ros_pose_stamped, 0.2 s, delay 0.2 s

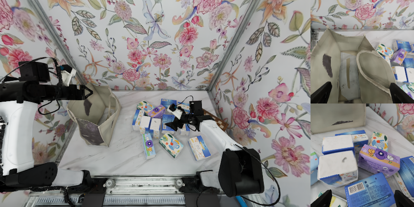R 336 -156 170, 40 73 -55, 89 -44 6, 95. L 349 297 389, 69 -24 -68, -17 -97 17, 94. Camera -59 -61 793, 64 0 -77, 0 -100 0
right_pose: {position: {x: 0.3358, y: -0.1555, z: 0.1699}, orientation: {x: -0.741, y: -0.477, z: -0.415, w: 0.226}}
right_gripper: {position: 0.0952}
left_pose: {position: {x: 0.3491, y: 0.2966, z: 0.3891}, orientation: {x: 0.916, y: -0.046, z: 0.382, w: 0.111}}
left_gripper: {position: 0.0938}

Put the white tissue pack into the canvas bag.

right_pose: {position: {x: 0.3076, y: -0.1108, z: 0.1710}, orientation: {x: -0.674, y: -0.546, z: -0.376, w: 0.325}}
left_pose: {position: {x: 0.3481, y: 0.1702, z: 0.4316}, orientation: {x: 0.808, y: -0.262, z: 0.449, w: 0.277}}
left_gripper: {position: 0.0952}
